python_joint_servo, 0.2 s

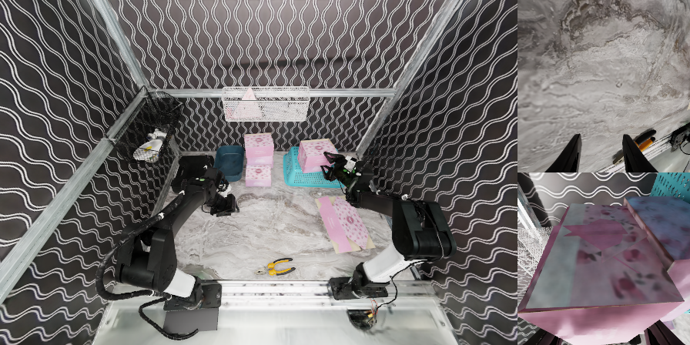R joints -4 96 46 43 -28 88, 477 -260 208, 90 41 -11, -11 -3 -99, 69. L joints -14 91 64 -53 25 -17, 288 163 112, 7 -44 -89, 0 -90 44, 41. Camera -60 72 799, 63 -3 -78, -5 -100 0
right.servo_j([-0.070, 1.675, 0.804, 0.758, -0.497, 1.530])
right.gripper.move(0.069)
left.servo_j([-0.242, 1.582, 1.125, -0.921, 0.434, -0.292])
left.gripper.move(0.041)

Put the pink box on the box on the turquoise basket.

right.servo_j([-0.070, 1.669, 0.823, 0.705, -0.497, 1.530])
right.gripper.move(0.067)
left.gripper.move(0.040)
